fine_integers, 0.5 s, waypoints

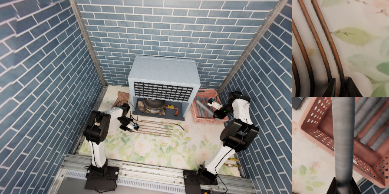R 376 -471 149, 16 11 -98, 59 -80 1, 18. L 297 164 15, -16 -34 -93, -89 45 -1, 19. Camera -92 29 906, 64 3 -77, 4 -100 0
37588,-47111,14884,-29198,-9643,-2901,1824,29733,16377,1537,14638,-23888,3047,1883

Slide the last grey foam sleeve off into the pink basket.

45006,-47878,12730,-30912,-2278,-2746,1384,29599,17441,4754,14649,-23822,2809,1902
